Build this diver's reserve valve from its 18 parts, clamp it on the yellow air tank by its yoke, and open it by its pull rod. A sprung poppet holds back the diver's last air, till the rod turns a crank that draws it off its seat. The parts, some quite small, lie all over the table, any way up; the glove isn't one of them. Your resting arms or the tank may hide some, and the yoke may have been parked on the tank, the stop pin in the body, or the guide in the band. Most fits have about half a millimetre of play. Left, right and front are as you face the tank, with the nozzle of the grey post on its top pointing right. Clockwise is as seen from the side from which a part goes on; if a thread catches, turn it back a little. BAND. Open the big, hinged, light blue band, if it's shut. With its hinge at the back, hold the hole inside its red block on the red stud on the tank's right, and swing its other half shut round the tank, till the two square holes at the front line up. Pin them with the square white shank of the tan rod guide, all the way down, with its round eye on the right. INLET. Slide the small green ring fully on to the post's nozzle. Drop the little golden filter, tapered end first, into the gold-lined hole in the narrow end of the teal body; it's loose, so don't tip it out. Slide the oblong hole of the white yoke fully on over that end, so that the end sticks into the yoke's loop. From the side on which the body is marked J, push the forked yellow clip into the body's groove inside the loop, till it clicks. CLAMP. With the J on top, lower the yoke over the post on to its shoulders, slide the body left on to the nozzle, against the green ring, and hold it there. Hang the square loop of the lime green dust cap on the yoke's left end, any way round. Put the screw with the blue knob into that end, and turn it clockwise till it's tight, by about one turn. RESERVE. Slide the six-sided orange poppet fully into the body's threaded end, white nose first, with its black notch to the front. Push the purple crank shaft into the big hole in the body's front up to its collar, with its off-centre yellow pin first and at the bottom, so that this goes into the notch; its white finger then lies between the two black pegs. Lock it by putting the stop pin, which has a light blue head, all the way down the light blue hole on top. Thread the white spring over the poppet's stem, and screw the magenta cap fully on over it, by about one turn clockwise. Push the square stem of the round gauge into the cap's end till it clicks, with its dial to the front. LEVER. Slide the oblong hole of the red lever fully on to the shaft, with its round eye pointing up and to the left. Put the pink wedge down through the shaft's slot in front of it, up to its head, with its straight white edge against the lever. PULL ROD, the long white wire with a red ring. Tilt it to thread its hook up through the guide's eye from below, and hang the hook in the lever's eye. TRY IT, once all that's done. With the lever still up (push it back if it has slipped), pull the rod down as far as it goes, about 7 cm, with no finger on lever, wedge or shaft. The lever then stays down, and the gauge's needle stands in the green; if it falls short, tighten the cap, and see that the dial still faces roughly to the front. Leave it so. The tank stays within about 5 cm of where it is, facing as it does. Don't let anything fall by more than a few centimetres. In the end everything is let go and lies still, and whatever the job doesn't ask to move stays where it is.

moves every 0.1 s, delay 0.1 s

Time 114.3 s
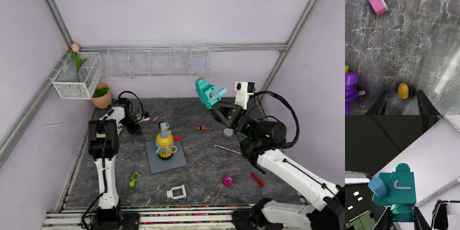C550 R526588333418443508469555578033 L449719398530594517549500413040

hold
hold
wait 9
L500499500500499500460
L500499500500500500460
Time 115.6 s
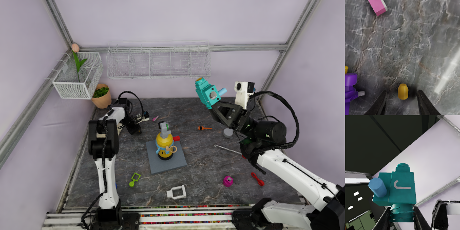C550 R526588333418443508469555577033 L449719398530594517549500413029

L500499500500500500482
L500498500501500500489
L500498500501500500489
L500498500501500500489
L500488499
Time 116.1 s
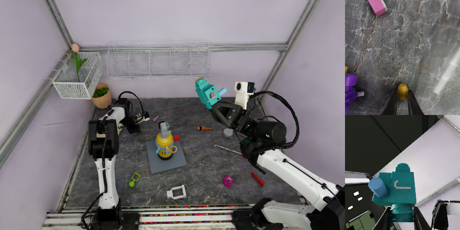C550 R526588333418443508469555577033 L449720398531594517550499413013

L500478498500501500490
L500472499
L500465501
L500468505
L500473504503500500490
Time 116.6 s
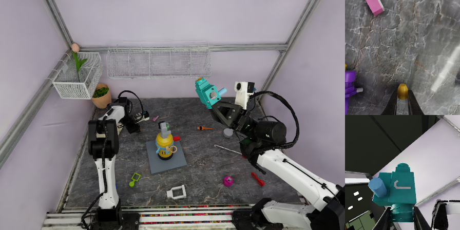C550 R526588333418443508469555577033 L449717397531594514550497413013

L500478503503500500490
L500480504504500500490
L500480505504500500490
L500480506504500500490
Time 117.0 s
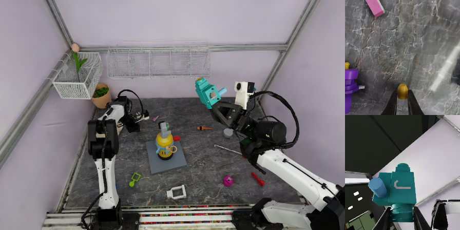C550 R526588333418443508469555577033 L449716396531594513550496413013

L500482506504500500490
L500488505503500500490
L500495501
hold
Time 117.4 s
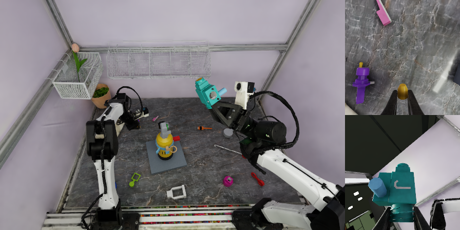C550 R526588333418443508469555577033 L449710398531594517550500413013

L500503499
L500502500
L500502500
L500502500
L500502500
L500502500
L500502500
L500502500
L500502500
L500502500
L500502500
L500502500
hold
L500502500
hold
L504490502501501498490
L508478503502502496490
L515455517512505494490
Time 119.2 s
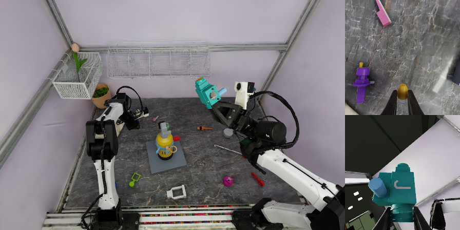C550 R526588333418443508469555577033 L450709398531593517549499413013

L522437528520507492490
L529420534528510490490
L534405538535513490490
L536397536539515490490
